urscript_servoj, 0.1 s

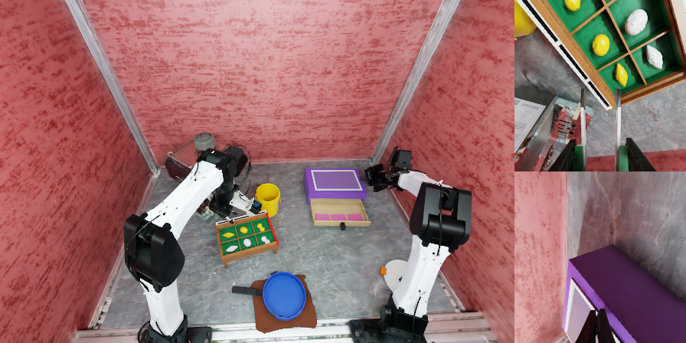R joints -19 122 90 -19 -27 61, 535 -412 99, 67 23 -70, -66 -25 -71, 0. L joints -26 107 105 -84 -8 82, 331 163 191, 12 10 -99, -94 33 -9, 40. Camera -99 62 803, 70 -1 -71, -4 -100 -2
servoj([-0.3350, 2.1333, 1.5685, -0.3246, -0.4686, 1.0652]) # right
rq_move(255) # right
servoj([-0.4583, 1.8653, 1.8379, -1.4714, -0.1388, 1.4393]) # left
rq_move(147) # left

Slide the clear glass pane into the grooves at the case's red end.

servoj([-0.3230, 2.1488, 1.5492, -0.2942, -0.4618, 1.0786]) # right
servoj([-0.1722, 1.6268, 1.5541, -1.2307, 0.0754, 1.3245]) # left
rq_move(149) # left
